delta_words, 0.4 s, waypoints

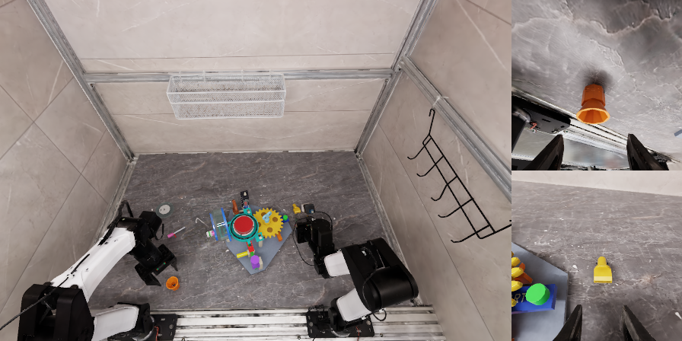R 174 845 447, -19 45 87, 98 -1 22, 38. L -296 817 234, 25 94 -23, 69 0 73, 57. Camera 896, -1 77 64, 100 1 0

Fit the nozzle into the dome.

R down 3 away 14 tipaway 3 cw 2 tipleft 1 open 1 L right 0 tipaway 0 open 1
